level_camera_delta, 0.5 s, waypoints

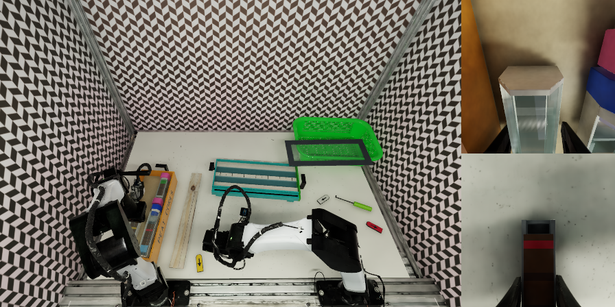R 43 847 293, 11 88 45, 98 -2 -20, 30. L -344 823 361, 0 100 4, 100 0 -8, 44. Camera 883, 0 77 63, 100 -1 0

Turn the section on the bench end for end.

R546421568501427501488 L500500500500500500501
